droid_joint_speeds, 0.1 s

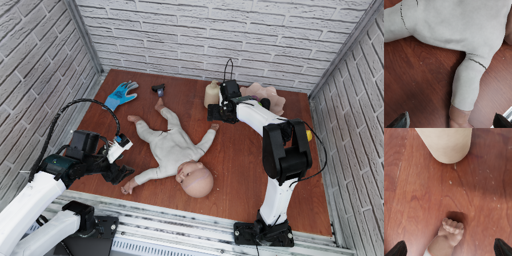R joints 18 110 80 -28 -2 14, 455 -156 98, 48 18 -86, 10 -98 -15, 78. L joints -13 46 34 -45 22 24, 191 190 135, 39 -49 -78, -72 -69 8, 75. Camera -118 -47 846, 56 1 -83, 4 -100 2

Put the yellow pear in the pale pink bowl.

[-0.21, -0.19, -0.26, 0.09, 0.12, 0.06, 0.13, 0.04, 0.16, 0.14, 0.00, -0.15, -0.14, 0.16]
